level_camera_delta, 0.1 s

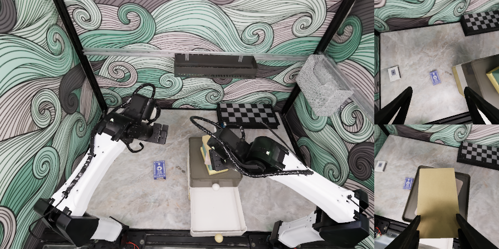R 128 578 366, -15 78 61, 97 -1 26, 56. L -115 572 456, 17 80 58, 98 -4 -22, 91. Camera 877, 2 75 66, 100 -2 0

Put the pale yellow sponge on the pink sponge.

R504508500500502502495 L500500500500500500501
